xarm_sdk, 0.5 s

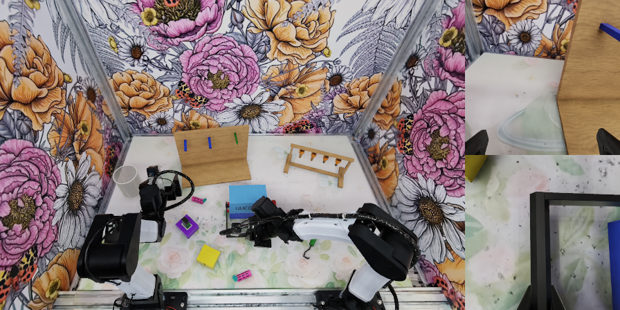R 212 2 22, 16 50 -85, 98 0 18, 13. L 397 319 120, 97 6 -24, 8 -99 7, 93. Camera -134 67 880, 65 -1 -76, -1 -100 0
right.set_servo_cartesian([212.4, 2.4, 21.9, 168.0, -29.8, 95.8])
right.set_gripper_position(123)
left.set_servo_cartesian([397.4, 319.3, 120.5, 162.9, -75.4, 21.1])
left.set_gripper_position(850)

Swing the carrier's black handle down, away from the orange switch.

right.set_servo_cartesian([210.2, 0.0, 19.9, 169.1, -29.0, 95.3])
right.set_gripper_position(109)
left.set_servo_cartesian([397.5, 319.3, 120.5, 162.9, -75.4, 21.0])
